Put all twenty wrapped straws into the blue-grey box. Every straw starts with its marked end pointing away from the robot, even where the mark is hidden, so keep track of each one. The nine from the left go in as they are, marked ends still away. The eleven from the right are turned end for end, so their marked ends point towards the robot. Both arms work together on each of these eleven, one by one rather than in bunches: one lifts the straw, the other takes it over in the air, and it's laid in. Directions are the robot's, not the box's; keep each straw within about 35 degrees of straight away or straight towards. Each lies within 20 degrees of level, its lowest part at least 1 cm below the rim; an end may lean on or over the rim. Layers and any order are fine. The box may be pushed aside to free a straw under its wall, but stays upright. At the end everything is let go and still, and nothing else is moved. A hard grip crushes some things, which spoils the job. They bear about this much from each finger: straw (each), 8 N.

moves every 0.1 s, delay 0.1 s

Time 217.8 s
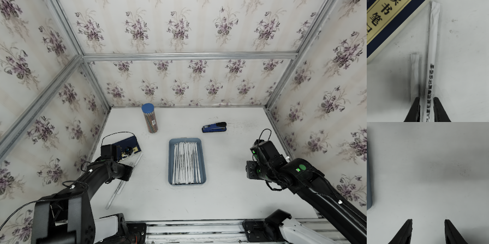C550 R573662320505589546600499490040 L431696333509593534596501472016

L507495507505506497500
L506496506505504497500
L506496506504504497500
L505496505504503497500
L503496504503502498500
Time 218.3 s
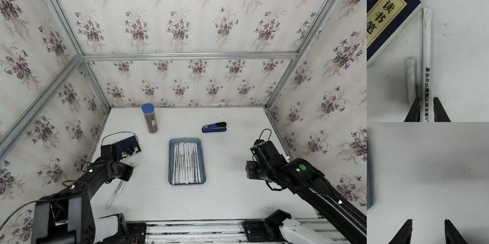C550 R573662320505589546600499490040 L432696333512592536594500467016

L501497503
L500498501
L500498500
hold
hold
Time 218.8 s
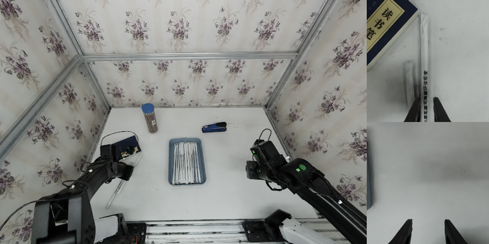C550 R573662320505589546600499490040 L433695334515591538594499465016

hold
hold
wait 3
L499504499
L498507498
L498511498
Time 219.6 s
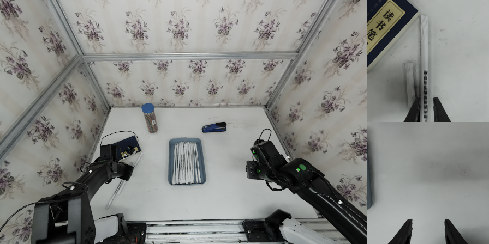C550 R573662320505589546600499490040 L433695334515591538594499465016

L498514500
L498513502
L498511503
L498508504
L499507503
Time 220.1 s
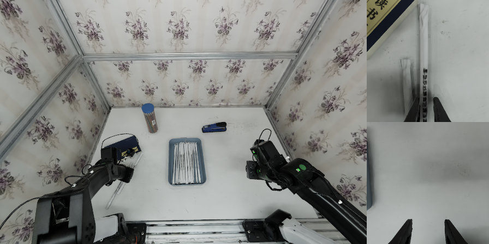C550 R573662320505589546600499490040 L432698333515591538594499466016

L499506502
L499505501
L499504501
L499504501
L499504501
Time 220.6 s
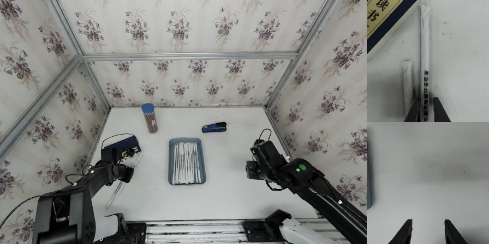C550 R573662320505589546600499490040 L432699334515591539594500466016

L499503500
L500502501
hold
hold
hold
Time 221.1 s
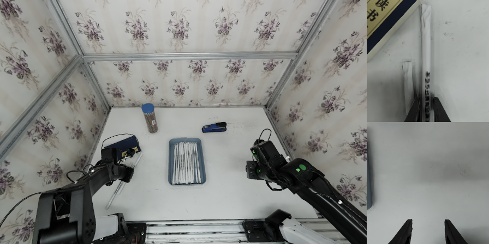C550 R573662320505589546600499490040 L432700334515591539594500465016

L500501498
L500501498
L500500498
hold
L500499498499499500492
L500499498499499500492
L500499498
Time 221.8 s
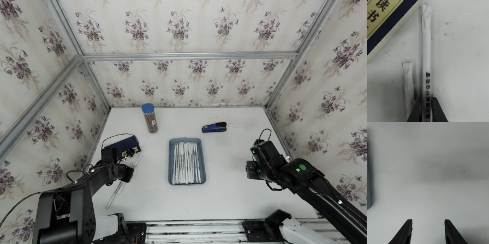C550 R573662320505589546600499490040 L432700334515591539594500465010

L500499498
L500499498
L500499498
L500489499
L500478499
L508459502500498500500
L515442508503496501500
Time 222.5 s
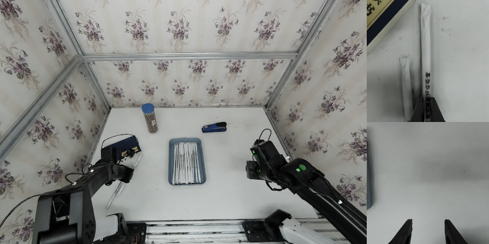C550 R573662320505589546600499490040 L432698333515592536594498466007

L541443514503491501500
L563453514501485500500
L578476514498479499500
L576488517499472499500
L573500523500467500500
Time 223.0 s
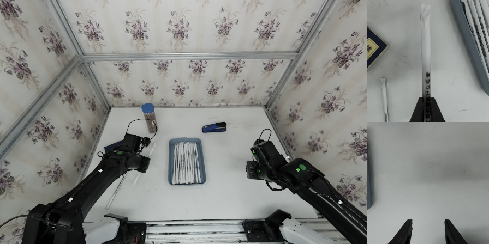C550 R573662320505589546600499490040 L457680337513592538594500467007

L572503527503465500500
L559503528506468499500
L546503525507472499500
L521500518507479499500
L507498515506486499500
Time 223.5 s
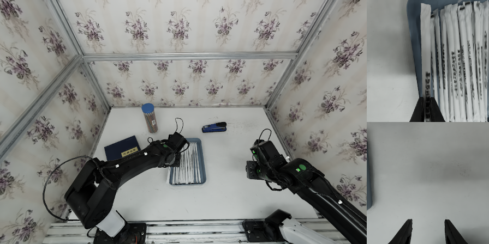C550 R573662320505589546600499490040 L485685341501593536600502491007

L499495510506491499500
L499494510505495500500
L499494509505496500500
L500494509504497500500
L500495509504498500500
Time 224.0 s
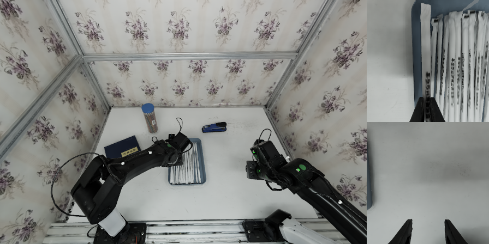C550 R573662320505589546600499490040 L487686343498593538600502501007

L500495508504498500500
L501495508504499500500
L501496507503499500500
L502497505
L501499503
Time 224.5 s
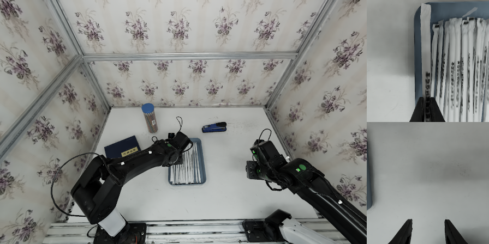C550 R573662320505589546600499490040 L487685344497592540600502503007

hold
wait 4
L504502500
L509503500
L516510500
L522517500
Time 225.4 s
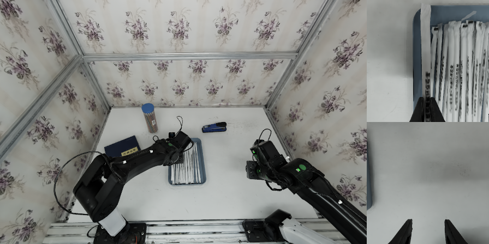C550 R573662320505589546600499490040 L488686345496591541600502504007

L522522499
L520524499
L513518501
L508513501
L504507500
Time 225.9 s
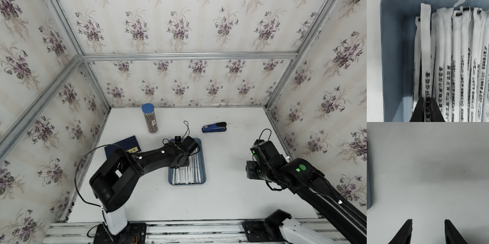C550 R573662320505589546600499490040 L494694345496592540600503503007

L501505497
L499505495
L498506494
L498506493499501501510
L497506493499501501510
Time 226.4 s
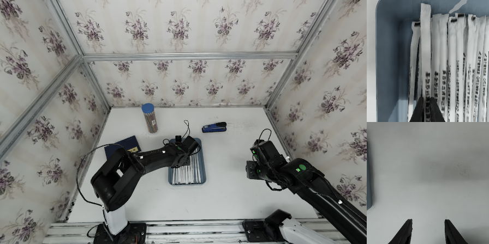C550 R573662320505589546600499490040 L495694347498591542600501504009

L498505494499501501506
L499502496
hold
hold
L500497500
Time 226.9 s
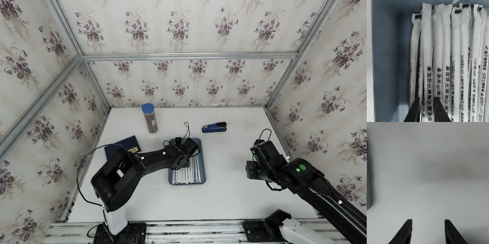C550 R573662320505589546600499490040 L495696345497591541600502503017

L500495500
L500481500
L499467500
L487453496501502500500
L477443493502503499500
L452455483501507499500
L430474474499510500500
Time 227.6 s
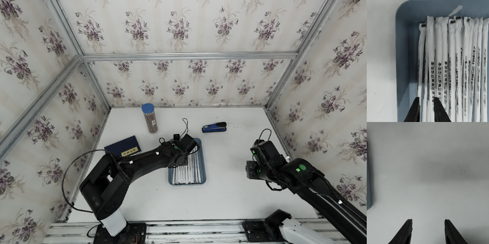C550 R573662320505589546600499490040 L491684344499590543600501502017

L414500465496513502500
L417511463496516501500
L424516466498519500500
L429517470500522498500
L431517473502524497500
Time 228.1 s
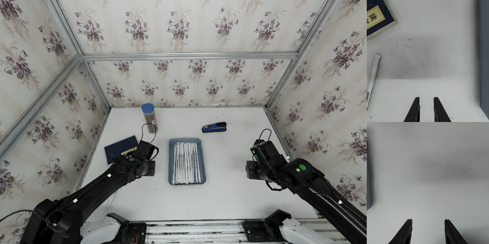C550 R573662320505589546600499490040 L456685332498592539600503498017

L433517474503526497500
L445516479504527497500
L458514484505528498500
L481508495506527498500
L496503502507523498500
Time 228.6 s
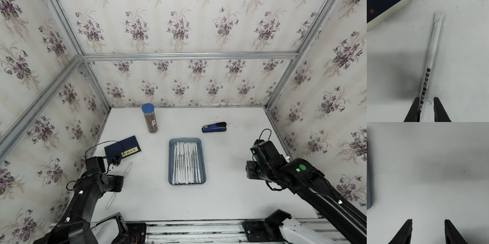C550 R573662320505589546600499490040 L422694318504594535599500488017

L506498507507518498500
L507496507507511498500
L506496505505507497500
L506497505504504497500
L505496504504503496500
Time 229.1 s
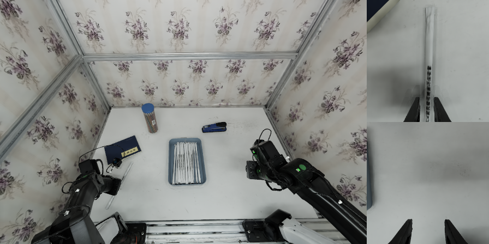C550 R573662320505589546600499490040 L421695318509593536596501473017

L505496505504503496500
L504497504503502497500
L503498503502502498500
L502498502
hold
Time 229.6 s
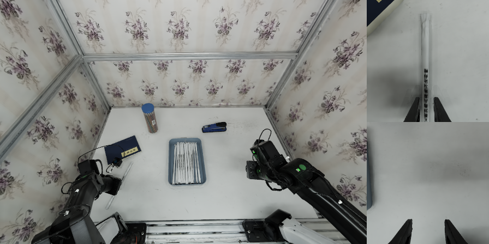C550 R573662320505589546600499490040 L422695319513591539595499470017

hold
hold
hold
L498503499500499500508
L497506498500499501508
L497510498
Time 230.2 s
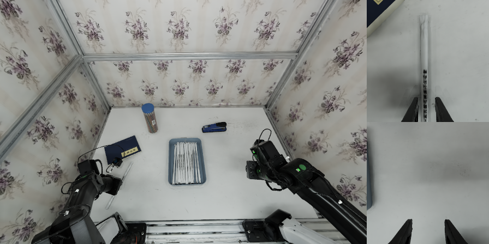C550 R573662320505589546600499490040 L422695319514591539595499470021

L498515497
L499514497
L499511498
L499508500
L499507499
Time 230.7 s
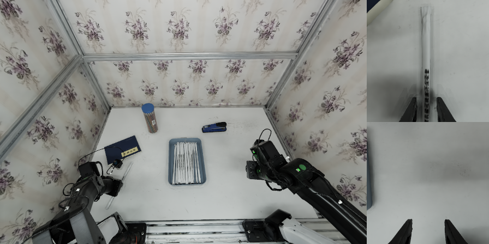C550 R573662320505589546600499490040 L421698319513591539596499471024

L500506498
L500504498
L501504498
L501504497
L501504497
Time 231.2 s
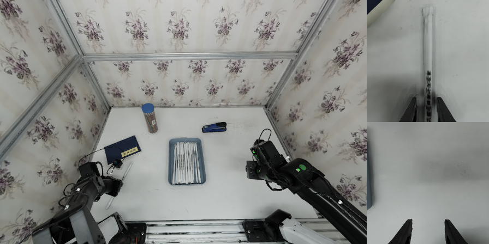C550 R573662320505589546600499490040 L421699320513591540596500470024

L501503497
L500502498
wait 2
L500500500
hold
L500500500500500500484
L500500500500500500484
